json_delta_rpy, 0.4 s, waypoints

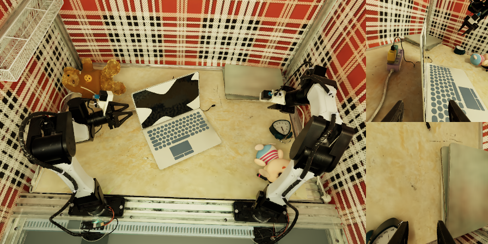R 400 -365 174, 41 39 -83, 91 -6 42, 34. L 353 228 151, 44 -89 -8, -86 -45 24, 51. Camera -161 3 892, 53 -1 -85, 3 -100 3

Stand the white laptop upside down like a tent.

{"left": {"position": {"x": 26.8, "y": -51.0, "z": -15.9}, "rotation": {"roll": -3.6, "pitch": 0.0, "yaw": 1.8}}}
